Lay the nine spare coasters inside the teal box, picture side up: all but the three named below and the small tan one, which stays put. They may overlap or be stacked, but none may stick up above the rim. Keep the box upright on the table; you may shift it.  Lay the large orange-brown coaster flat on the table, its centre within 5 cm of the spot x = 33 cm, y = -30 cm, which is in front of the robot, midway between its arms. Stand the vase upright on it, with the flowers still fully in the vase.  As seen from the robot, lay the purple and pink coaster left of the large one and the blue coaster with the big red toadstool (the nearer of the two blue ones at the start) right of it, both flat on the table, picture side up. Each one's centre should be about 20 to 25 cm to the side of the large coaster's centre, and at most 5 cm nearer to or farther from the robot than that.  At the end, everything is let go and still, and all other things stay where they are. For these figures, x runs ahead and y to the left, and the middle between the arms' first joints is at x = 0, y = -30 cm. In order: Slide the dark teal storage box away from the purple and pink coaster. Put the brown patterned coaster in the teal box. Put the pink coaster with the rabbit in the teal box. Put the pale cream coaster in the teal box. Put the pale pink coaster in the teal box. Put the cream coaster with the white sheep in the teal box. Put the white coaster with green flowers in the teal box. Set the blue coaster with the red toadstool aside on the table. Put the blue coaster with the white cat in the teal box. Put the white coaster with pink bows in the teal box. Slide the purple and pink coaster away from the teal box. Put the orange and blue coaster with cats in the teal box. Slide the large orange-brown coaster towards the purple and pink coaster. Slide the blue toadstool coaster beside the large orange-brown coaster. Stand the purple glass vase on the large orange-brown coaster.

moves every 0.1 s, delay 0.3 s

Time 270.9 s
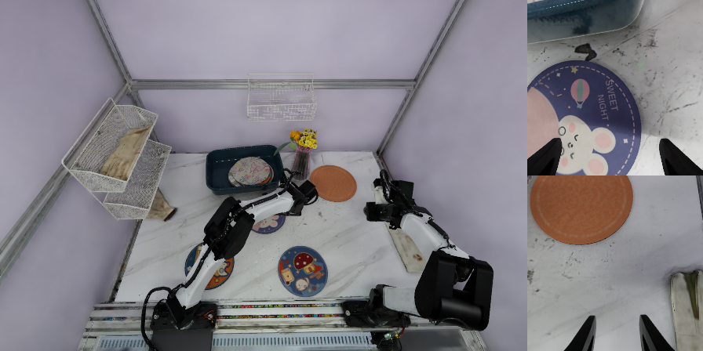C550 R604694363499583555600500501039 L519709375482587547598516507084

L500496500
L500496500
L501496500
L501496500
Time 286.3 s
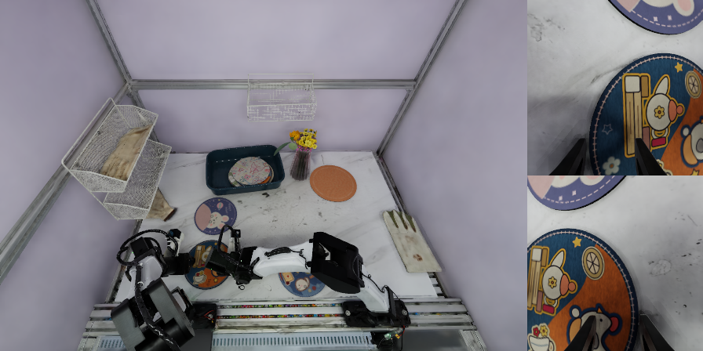C550 R469717324470586542595530508038 L433716325529586542596472492040

R488504495496498503500 L517499492496500492500
R488502495496498503500 L517498492496501492500
R488500495496498503500 L517496492497501492500
R488498495497498503500 L516495493497501492500
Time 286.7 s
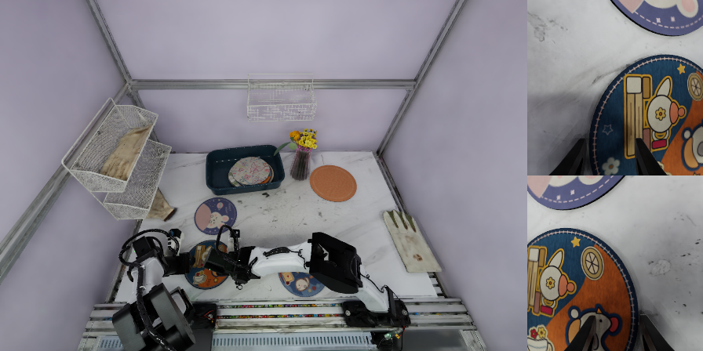C550 R469717324471586542595529507038 L433716325527586542596472494040

R488495495497498504500 L516492493497501492500
R488493495497498504500 L515490494497501492500
R487487495496498504500 L514485495497501492500
R487482495496498504500 L514482495498501492500
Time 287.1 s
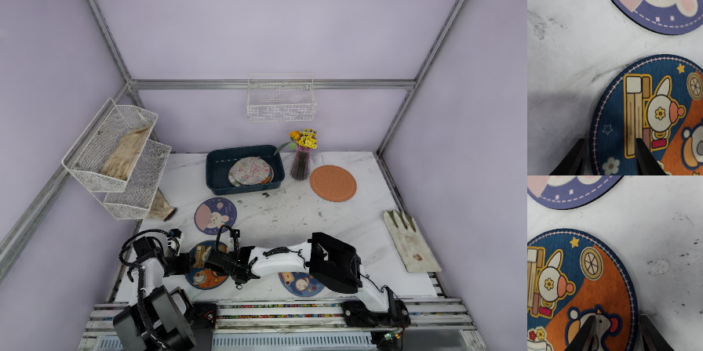C550 R469717324472586542596528507038 L434716324527586542596472495040

R487478497497498505500 L513480498499501493500
R486475499497498507500 L512480502500501494500
R486476504498498508500 L512484507500501495500
R486475508498498508500 L512488511500500495500
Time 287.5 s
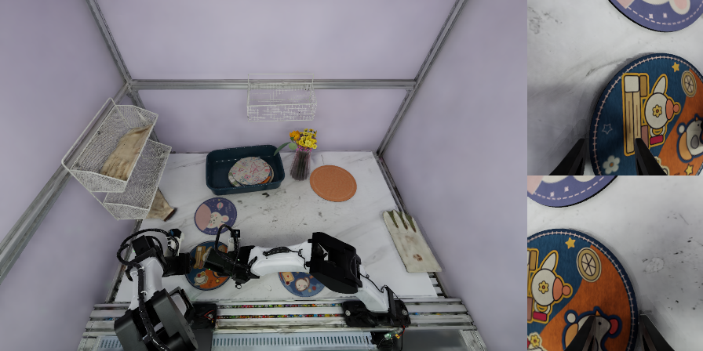C550 R470717323474588541597525507038 L435713323530587540595470495040

R486475511499498509500 L512491513500500496500
R485474512499497510500 L511494515500499496500
R484474513499497510500 L510494515500499496500
R484474513499497511500 L509494516500498496500
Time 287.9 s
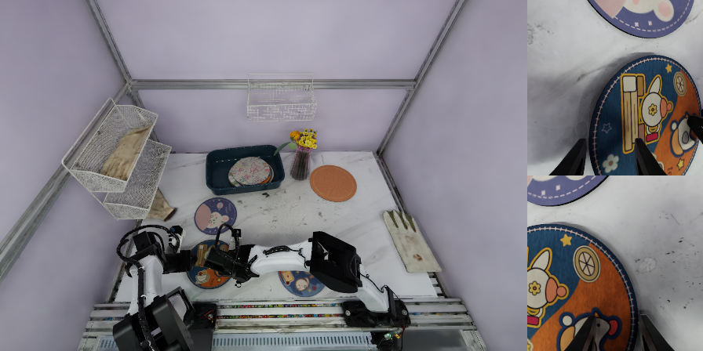C550 R472717324477589540597523506038 L437710325531587539595469493040

R484474514499496511500 L510494517501498497500
R485474515500496511500 L510494519501498497500
R485474515500495511500 L511494522502499497500
R485474516500495512500 L511493524501499497500
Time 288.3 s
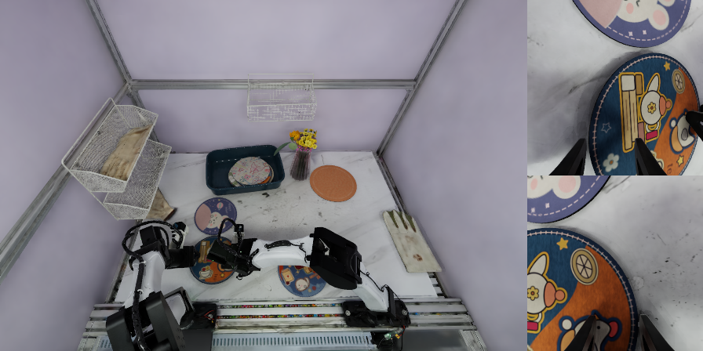C550 R474717329478589540597522504038 L439711328532587538594467494040

R486475518500495512500 L512492526502499498500
R486475518500495513500 L512492527503498498500
R485475518500495513500 L512492527503498498500
R485475518500495513500 L511492528503498497500
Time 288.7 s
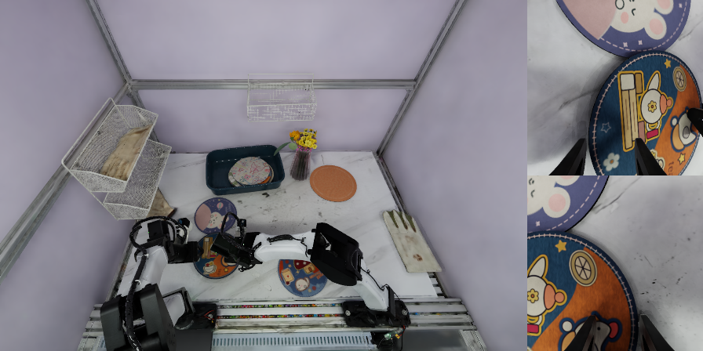C550 R477717334479590539598521504038 L442711332533587536594467494040

R485476518500495512500 L511492529504498498500
R485476518500495512500 L512491530504499498500
R486477518501495512500 L512491530505499498500
R486477518501495512500 L512491532505499498500
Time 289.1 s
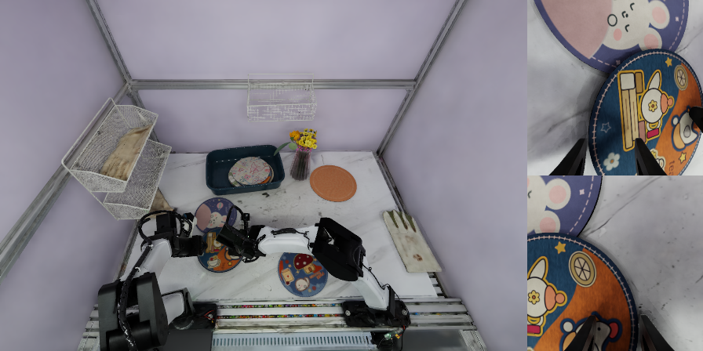C550 R479717341478590539597522503038 L444712338533588535594467495040

R485479516501495511500 L510492530506499498500
R485481514500495511500 L510493528506499498500
R484485508500495511500 L506496523506499499500
R483490503501494511500 L504499520506499499500
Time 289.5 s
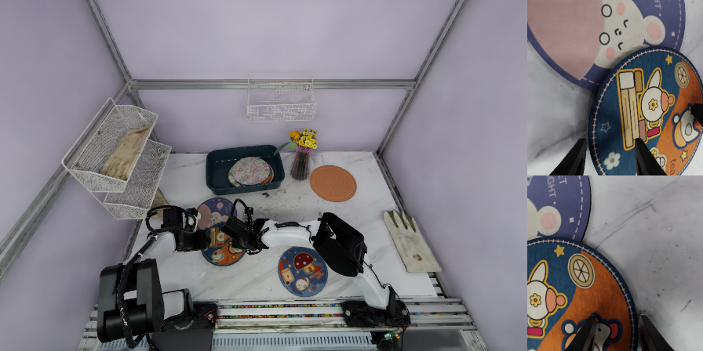C550 R482717347478589540597522503038 L447713343533588534594466496040

R485493500501494510500 L500500518506500499500
R488496499500495509500 L498501516506500499500
R494496498499495509500 L493499513505500499500
R500497498498495508500 L489497511505501499500
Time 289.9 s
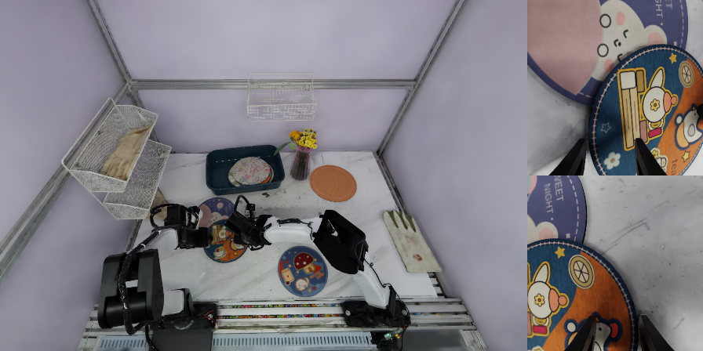C550 R483717349477588540597524503038 L448715345533588535594466497040

R505493497498495506500 L486492510505501500500
R508490496497496504500 L485488510505501501500
R508478493496496502500 L490475507507501501500
R507465491497497501500 L493463506509500501500
